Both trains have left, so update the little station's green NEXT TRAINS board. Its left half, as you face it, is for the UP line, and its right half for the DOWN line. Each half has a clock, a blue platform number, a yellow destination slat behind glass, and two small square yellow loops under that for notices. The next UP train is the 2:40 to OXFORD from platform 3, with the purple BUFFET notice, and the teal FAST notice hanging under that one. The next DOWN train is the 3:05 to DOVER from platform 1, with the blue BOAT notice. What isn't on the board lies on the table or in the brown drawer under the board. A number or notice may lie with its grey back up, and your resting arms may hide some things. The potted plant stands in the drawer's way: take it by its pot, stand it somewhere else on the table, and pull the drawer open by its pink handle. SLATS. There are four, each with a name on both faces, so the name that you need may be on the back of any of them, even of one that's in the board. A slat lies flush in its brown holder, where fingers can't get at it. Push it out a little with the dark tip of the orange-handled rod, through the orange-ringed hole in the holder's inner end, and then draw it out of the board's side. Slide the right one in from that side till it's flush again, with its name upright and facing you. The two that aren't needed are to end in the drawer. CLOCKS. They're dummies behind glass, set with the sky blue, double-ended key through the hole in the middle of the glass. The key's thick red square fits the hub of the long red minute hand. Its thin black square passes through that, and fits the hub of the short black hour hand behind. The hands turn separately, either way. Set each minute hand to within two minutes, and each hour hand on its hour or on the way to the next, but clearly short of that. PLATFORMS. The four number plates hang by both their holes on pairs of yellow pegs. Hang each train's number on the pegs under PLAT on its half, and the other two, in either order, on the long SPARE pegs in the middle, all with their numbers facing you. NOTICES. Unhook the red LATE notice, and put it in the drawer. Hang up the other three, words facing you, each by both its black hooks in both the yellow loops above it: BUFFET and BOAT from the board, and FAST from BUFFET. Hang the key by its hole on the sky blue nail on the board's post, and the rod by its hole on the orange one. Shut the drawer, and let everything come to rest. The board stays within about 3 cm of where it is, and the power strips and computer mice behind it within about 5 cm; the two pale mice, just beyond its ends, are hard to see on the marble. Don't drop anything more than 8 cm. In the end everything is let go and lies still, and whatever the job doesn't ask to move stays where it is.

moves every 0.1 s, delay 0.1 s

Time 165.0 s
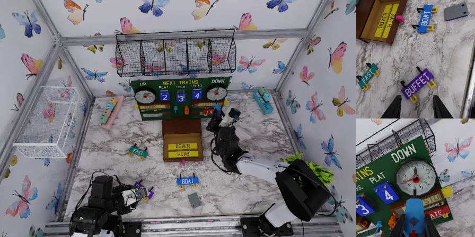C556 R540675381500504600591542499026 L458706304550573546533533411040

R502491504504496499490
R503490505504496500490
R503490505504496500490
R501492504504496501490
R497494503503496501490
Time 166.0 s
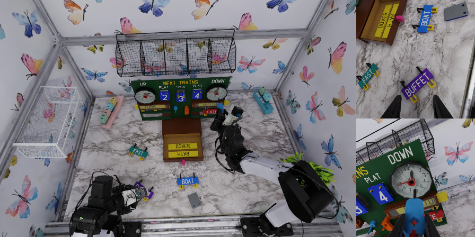C556 R543674383497503600593538502026 L458706304550573546533533411040

R497496503502498502490
R498499502
R499500502
R499501502
R499503502
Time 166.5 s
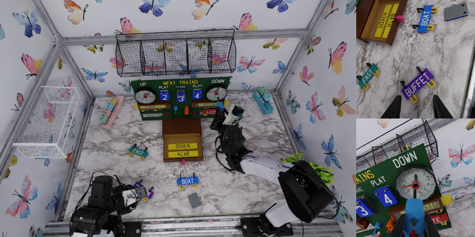C556 R543672383495500600592539505026 L458706304550573546533533411040

R500502502
R500500501
hold
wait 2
R500499505
R500499508
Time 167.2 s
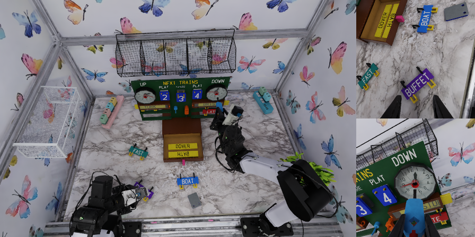C556 R543673383495501600592539504026 L458706304550573546533533411040

R500499510500501501490
R499501510
R498501508
R499501507
R500501506
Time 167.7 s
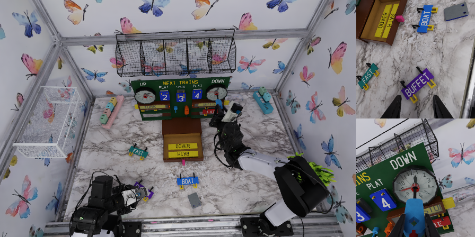C556 R542672387496500600591540504026 L458706304550573546533533411040

R500501505
R499502504
R499502503
R499502503
R499501502
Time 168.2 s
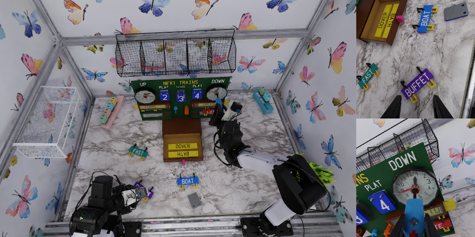C556 R542673388496500600591541504026 L458706304550573546533533411040

R499501502
hold
R499502501
hold
hold
